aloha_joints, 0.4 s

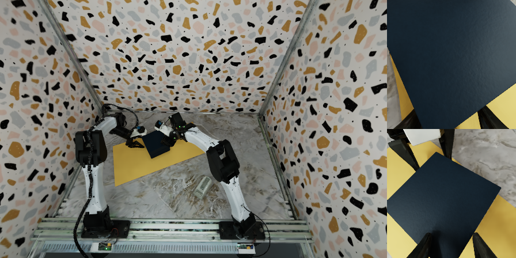R joints 35 129 106 -28 -21 -24, 437 83 98, 26 63 -73, 92 -39 -1, 50. L joints 5 138 111 -68 44 96, 453 222 42, -1 -71 -70, -100 0 2, 63. Camera -125 -69 879, 63 -1 -77, 0 -100 2
[0.082, 2.408, 1.938, -1.188, 0.774, 1.682, 0.67, 0.614, 2.258, 1.857, -0.494, -0.375, -0.417, 0.54]

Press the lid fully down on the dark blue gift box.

[0.082, 2.409, 1.938, -1.188, 0.774, 1.682, 0.66, 0.613, 2.272, 1.842, -0.530, -0.365, -0.416, 0.53]
